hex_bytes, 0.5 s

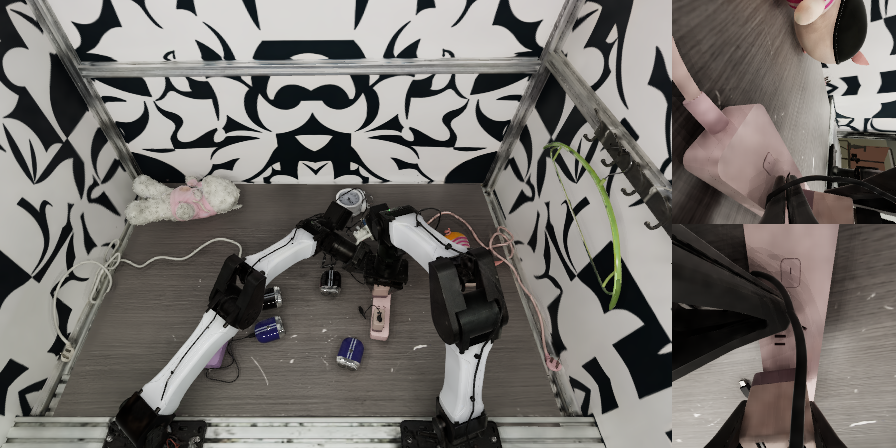R 116 829 458, -6 100 -8, 99 4 -15, 42. L 118 854 524, 86 39 -34, 25 -89 -37, 0. Camera 891, 0 78 63, 100 0 0

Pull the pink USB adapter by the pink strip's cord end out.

8177B575398684C7B2FFF80F8238137F880782EFFF
